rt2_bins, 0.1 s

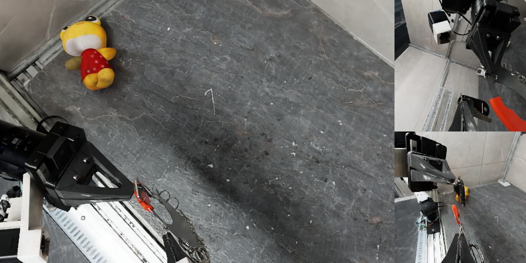R 100 -3 333, 27 93 -26, 96 -29 -4, 1. L 106 84 372, 43 -90 2, -32 -17 -93, 2. Camera 145 -2 750, 19 18 -97, 70 -71 0

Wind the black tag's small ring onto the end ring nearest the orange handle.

0 128 128 128 128 128 128 255 128 128 128 128 128 128 255
